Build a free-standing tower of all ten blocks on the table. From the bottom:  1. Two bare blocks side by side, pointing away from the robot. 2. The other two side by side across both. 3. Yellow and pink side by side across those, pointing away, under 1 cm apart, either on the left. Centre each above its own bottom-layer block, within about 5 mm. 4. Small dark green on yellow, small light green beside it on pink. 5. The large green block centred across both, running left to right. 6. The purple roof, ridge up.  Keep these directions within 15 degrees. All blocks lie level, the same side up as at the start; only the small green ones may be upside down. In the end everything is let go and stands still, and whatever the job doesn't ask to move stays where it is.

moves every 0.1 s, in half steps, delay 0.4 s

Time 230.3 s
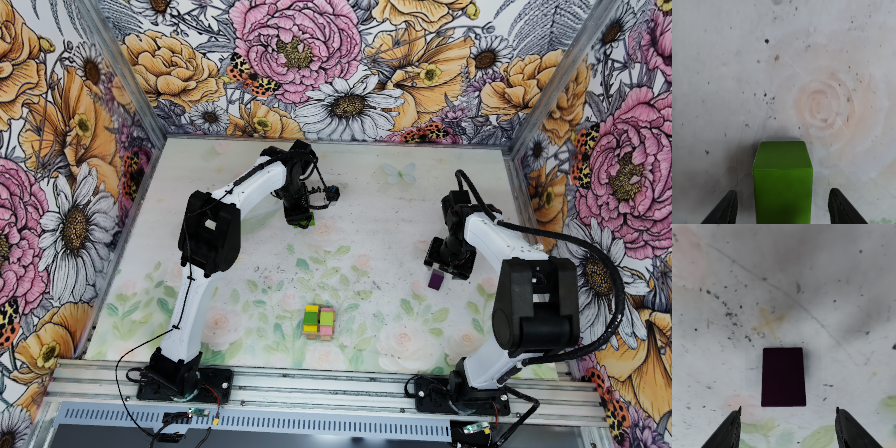C559 R570719340503600500592497462059 L483719388513599503515501401055

hold
L498500500500500500462
L500500500500500500462
L498500500500500500480
L500500500500500500490
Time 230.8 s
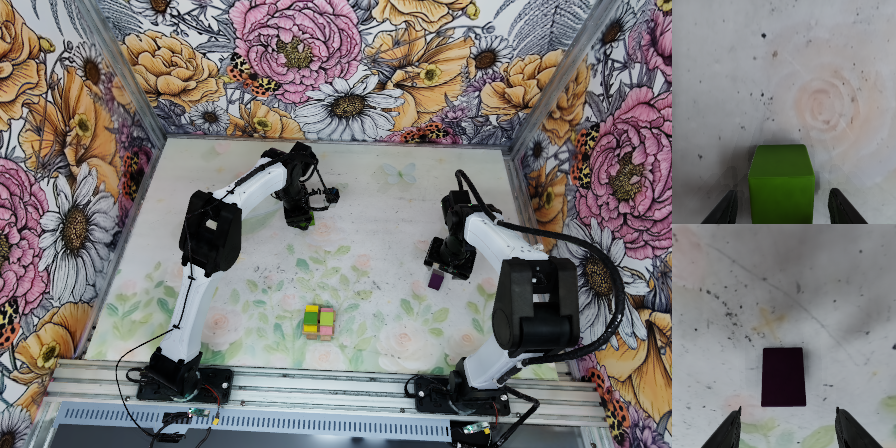C559 R570719340503600500592497462059 L483721388512599503515501401055

L500500500500500500490
L500500500500500500490
L498468498
L498438498502500498490
L502412500506500498490
L506388506510500495490
L513388483512502493490
L518394455512504493490
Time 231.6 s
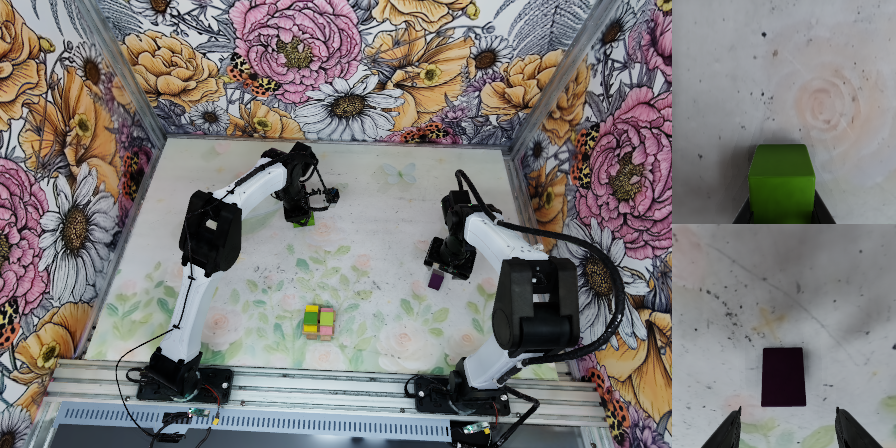C559 R570719340503600500592497462059 L483721388512599503515501401029

L523408405510508493490
L531418370508510494490
L542424353510512493490
L546426355512510491490
L544434359511508489490
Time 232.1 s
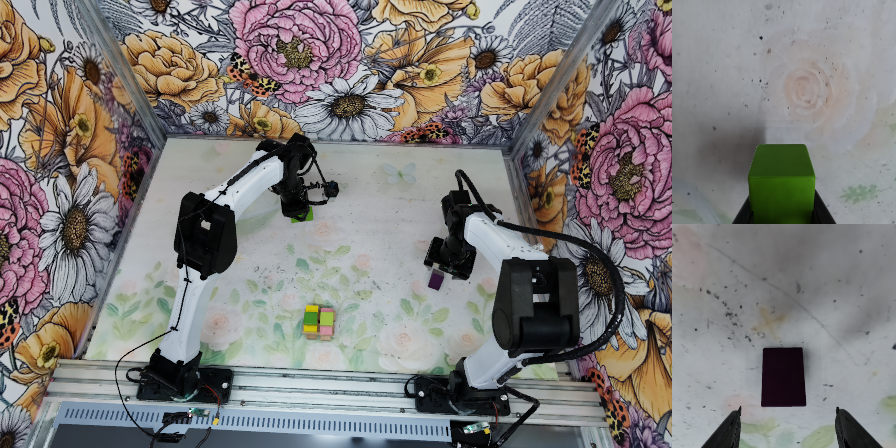C559 R570719340503600500592497462059 L482711384512599503514501401029

L538440362509506489490
L538448362509506489490
L538456360508504492490
L537466368507504490490
L535474376507502490490
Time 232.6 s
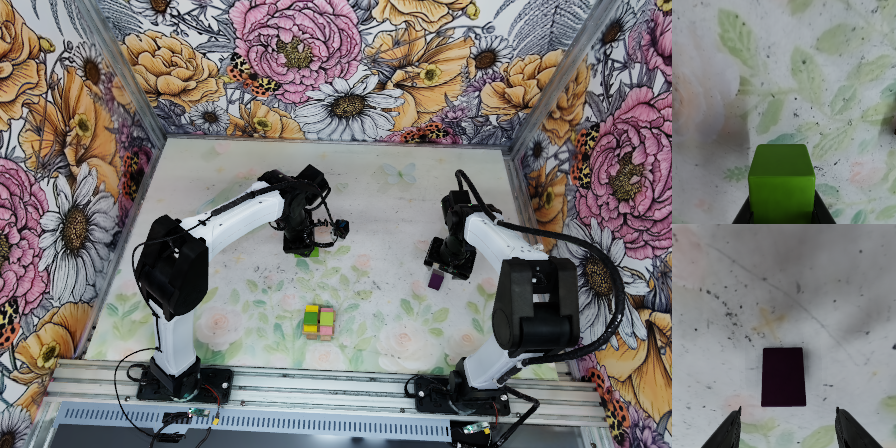C559 R570719340503600500592497462059 L488702352511599501502500400029

L529490406505498490490
L526498428505494490490
L520508463504492492490
L515512483504492492490
L510508497502492494490
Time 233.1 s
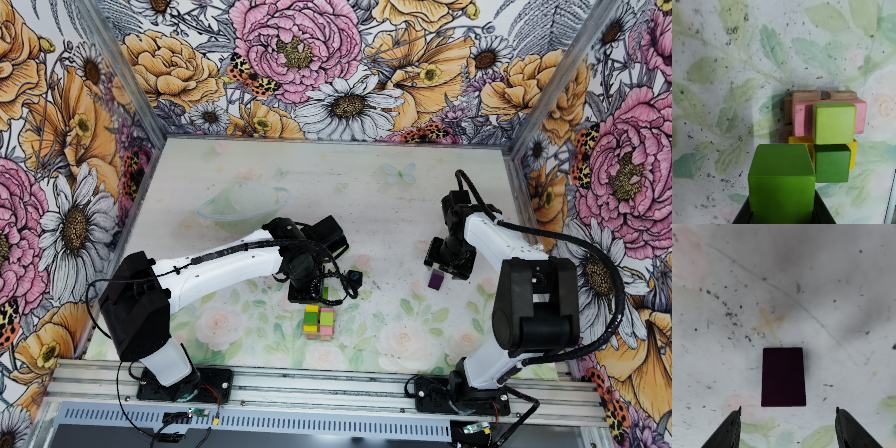C559 R570719340503600500592497462059 L494700322512599501491502400029

L508510500502494496490
L510502499
L508498500
L508496500
L508494500
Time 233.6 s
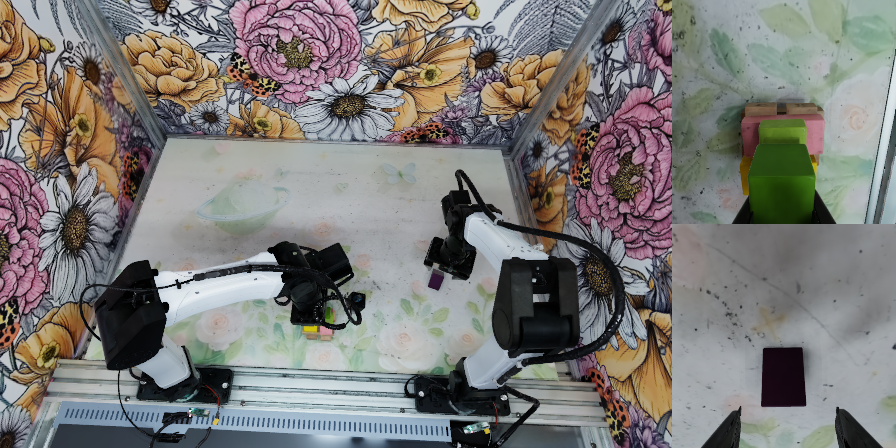C559 R570719340503600500592497462059 L495705315511599500492501400029

L508496500
L508496500
L506496500
L506496498
L504496500
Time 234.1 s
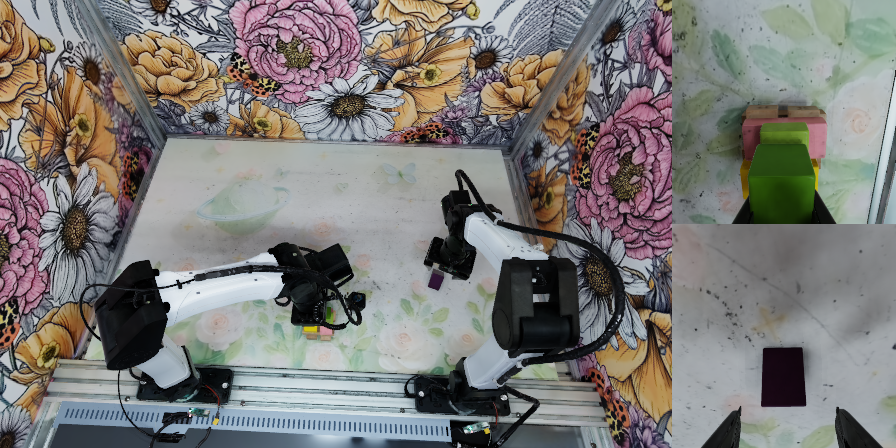C559 R570719340503600500592497462059 L495705315512599501493501400029

L502496500
L502496502
L502496502
L502496502
L502496502
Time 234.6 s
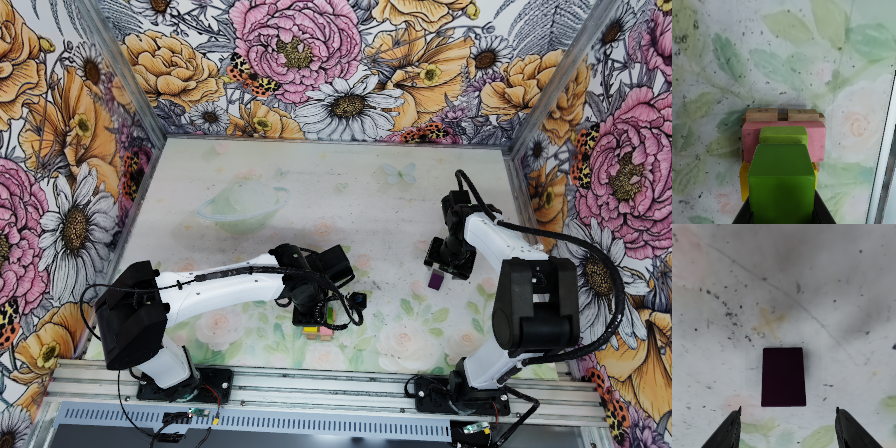C559 R570719340503600500592497462059 L496705314512599501494502400029

hold
hold
L502496500
L502496500
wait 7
R498506502502500500500 L500506500498500502490
R496510504504500500500 L496516500496500506490
R494526504 L498500500500500502516
R492538502504502500500 L500486500502500496516
R492542502 L498496500500500500512
R494542502 L496508498498500504500
R498536502500502500500 L496510498
R500532500496502500500 L496508498
R500524500 L496508498
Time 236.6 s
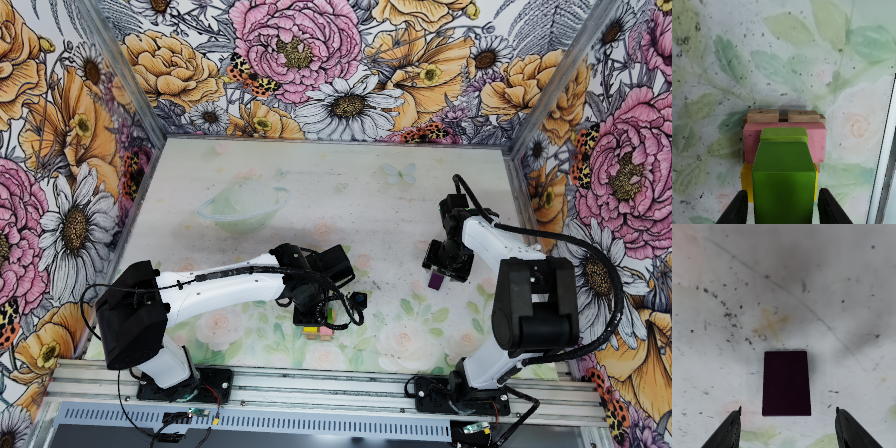C559 R569721340503600501593497462059 L496705315513599501494502400043

R500518500 L496508498
R500514500 L494510498
R500514498 L494510498
R500512498 L494510496
R500512498 L494508498
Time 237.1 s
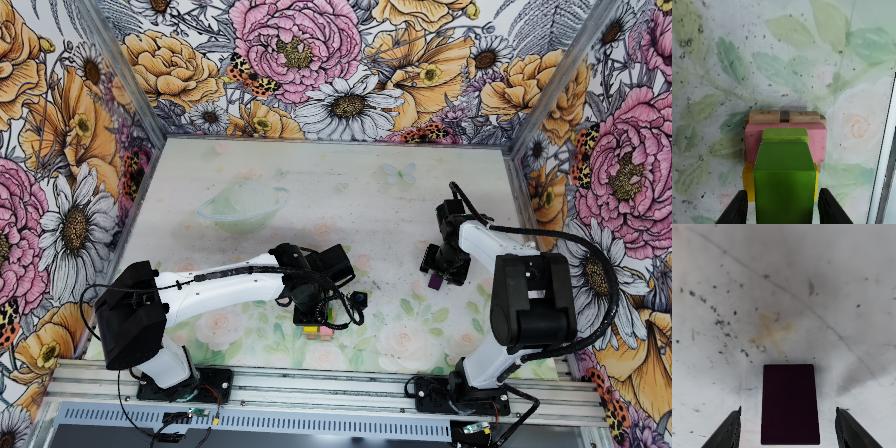C559 R569725340503600501592497462059 L496704315513599502494502400043

R500512498 L496506498
R500508498 L498504498
R500504498
hold
hold
hold
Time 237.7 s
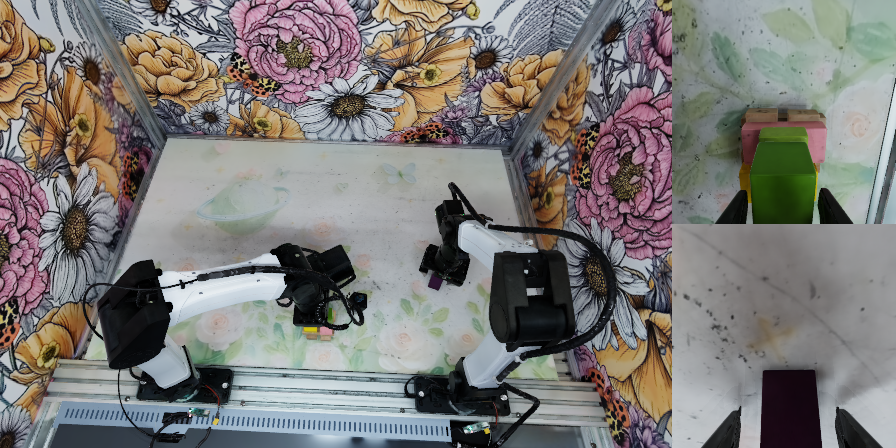C559 R568727340503600500592497462059 L496705314511599501494501400043

R500500500500500500460
R500500500500500500460
R500500500500500500478
R500500500500500500489
R500500500500500500489
R500500500500500500489
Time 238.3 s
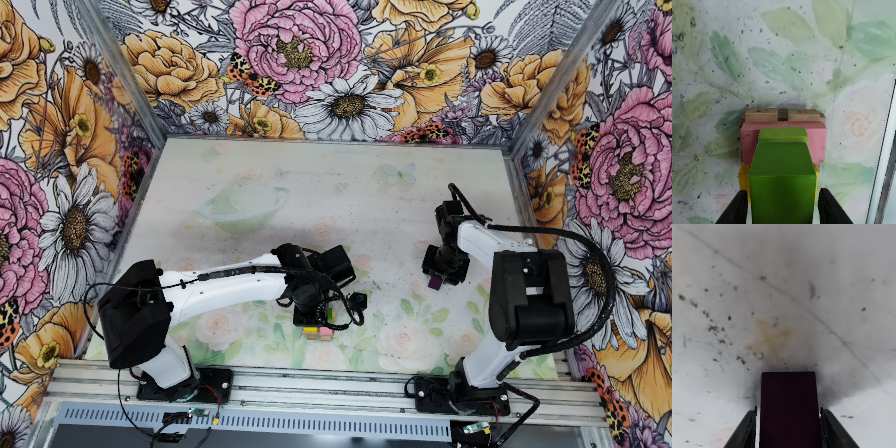C559 R568727340503600500592497461035 L496706314511599501494501400043

R500474498 L496476498500500498500
R500450496502500500490 L494452496
R498420494 L490426501
R494392498506496500490 L490406503502500494500
R470394494508478502490 L467416526504500492500
R449410481504460500490 L444434545502500494500
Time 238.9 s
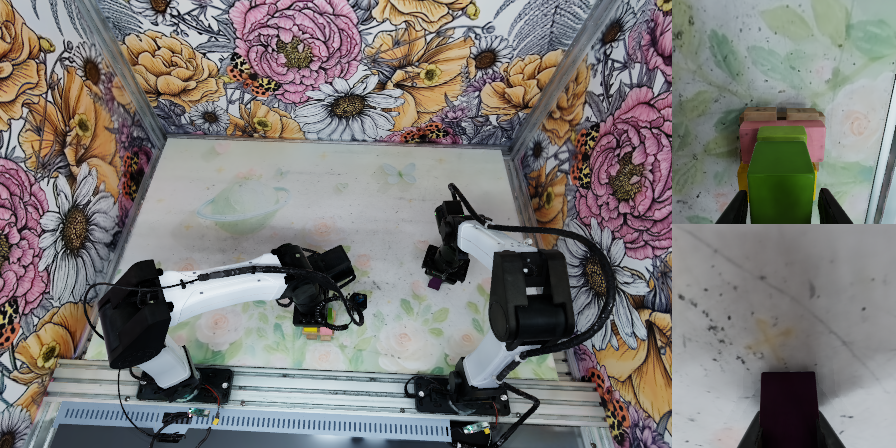C559 R569727339503600499592496461029 L495705314510599500494501400043

R413432457500434500490 L408460577
R395440448498414498490 L393476594
R381438446502402500490 L386486604502510496500
R379434449504398500490 L388492606504514496500
R381436450502398500490 L393512602502518496500
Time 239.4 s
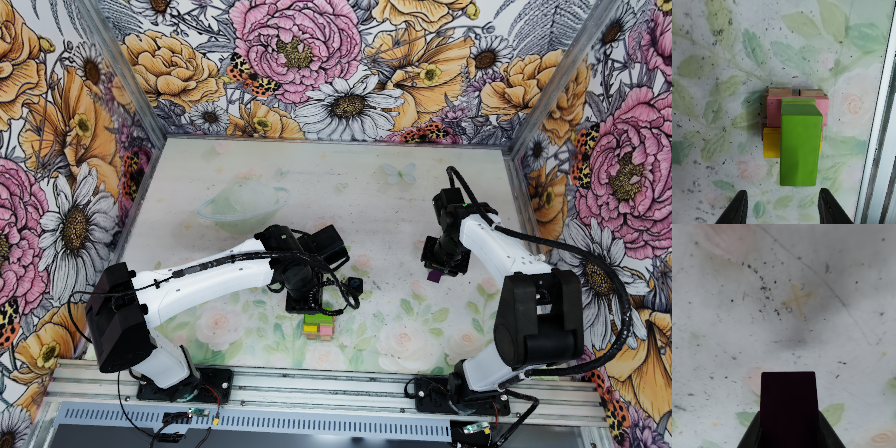C559 R563712338503600503596498472029 L491693320512599502497502400043

R381440450500398500490 L403530599500520496500
R383450450498396498490 L424538582500520496500
R383462450496396494490 L444536569502520494500
R381472448496394494490 L472520540504518492500
R381472450498394496490 L489512521502516492500
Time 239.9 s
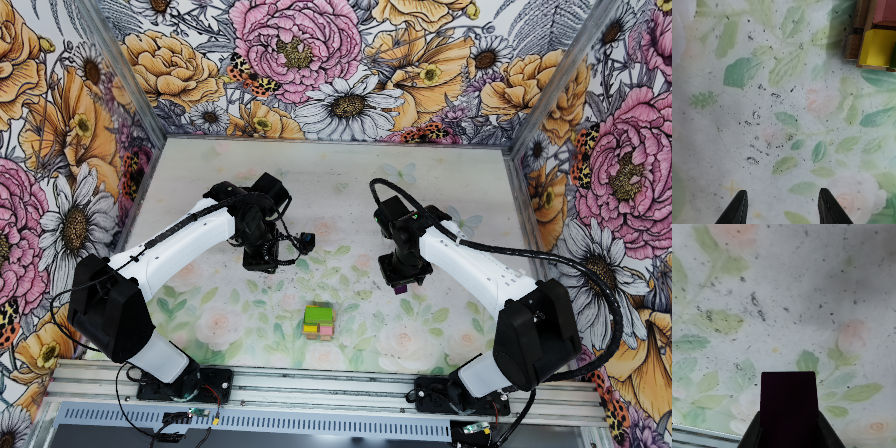C559 R539703326502600504594497534029 L466694343510599503503502400043

R385476454500398500490 L502504508502512492500
R390480458502402502490 L506502502500508492500
R410496469502418502490 L508500502500506492500
R427508478502432502490 L506500502500504494500
R457518488502456500490 L506500502500504494500
